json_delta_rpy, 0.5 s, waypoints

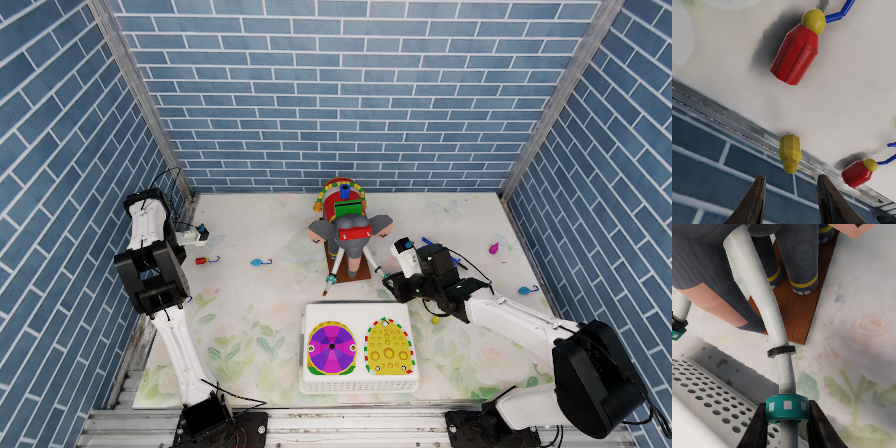R 325 -98 111, 52 50 -69, 49 -84 -24, 26. L 406 524 60, -11 14 -98, -77 -64 0, 38. Camera -123 63 882, 64 -2 -77, -1 -100 1

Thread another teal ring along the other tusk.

{"right": {"position": {"x": 20.1, "y": 10.1, "z": 8.6}, "rotation": {"roll": 10.1, "pitch": -12.3, "yaw": -0.9}, "grip": 0.23}, "left": {"position": {"x": -0.2, "y": 0.2, "z": 0.3}, "rotation": {"roll": 0.1, "pitch": 0.0, "yaw": 0.0}, "grip": 0.40}}
